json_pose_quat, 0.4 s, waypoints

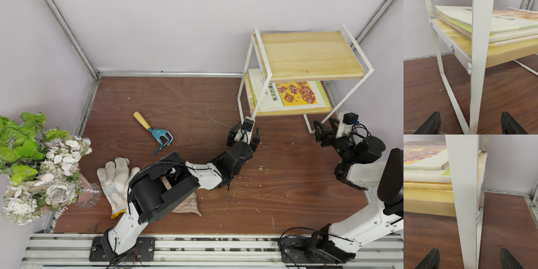R 428 -411 103, 96 23 -15, 23 -97 0, 61. L 397 -117 104, 90 -40 -16, -41 -91 1, 61. Camera 9 58 769, 47 0 -88, 1 -100 1
{"right": {"position": [0.428, -0.411, 0.103], "rotation": [0.076, -0.754, -0.091, -0.646], "gripper": 0.061}, "left": {"position": [0.397, -0.117, 0.104], "rotation": [0.138, 0.746, -0.157, 0.632], "gripper": 0.061}}

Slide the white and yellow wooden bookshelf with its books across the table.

{"right": {"position": [0.436, -0.411, 0.100], "rotation": [0.078, -0.757, -0.085, -0.643], "gripper": 0.060}, "left": {"position": [0.418, -0.128, 0.096], "rotation": [0.134, 0.744, -0.163, 0.634], "gripper": 0.060}}
